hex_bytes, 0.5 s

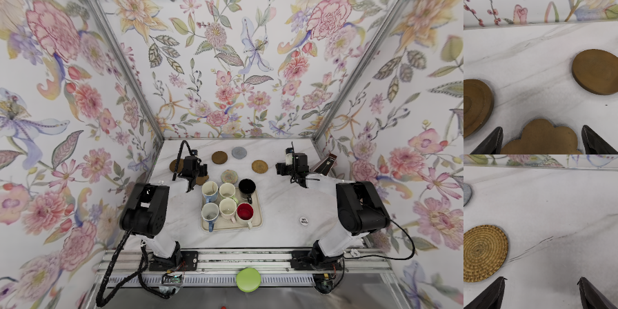R 307 721 518, -10 65 75, 99 3 11, 78. L -201 720 514, -1 59 81, 100 3 -1, 78. Camera 793, 0 77 64, 100 0 0

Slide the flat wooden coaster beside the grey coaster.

9015E79A79135CE6792DA86A9DC94C7285BF8A42F7
